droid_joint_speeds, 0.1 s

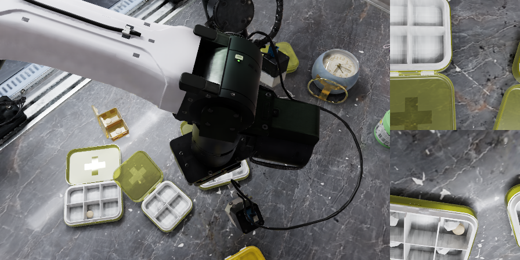R joints 31 133 118 -78 -4 52, 373 -67 80, -7 4 -100, -38 -93 -1, 11. L joints -38 94 43 -3 -12 -27, 321 93 49, 57 -19 -80, -17 -98 12, 24. Camera 484 -221 569, -31 34 -89, 74 67 0

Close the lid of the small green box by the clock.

[0.11, 0.18, 0.17, 0.08, 0.05, 0.25, 1.00, 0.17, 0.04, -0.42, 0.76, -0.10, 0.25, 0.74]
